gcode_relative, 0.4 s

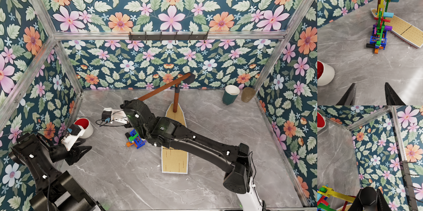R 357 194 330, 82 47 -32, 44 -18 88, 20. L 248 368 208, 58 -58 -58, -71 -70 -1, 45. Camera -107 72 900, 63 -1 -78, -1 -100 0

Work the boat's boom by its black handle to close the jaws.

T1 G91 G1 X-3.2 Y0.0 Z-4.4 A-0.9 B-0.8 C-0.2 S4.6
T2 G91 G1 X0.0 Y0.0 Z0.0 A0.0 B0.0 C0.0 S45.8
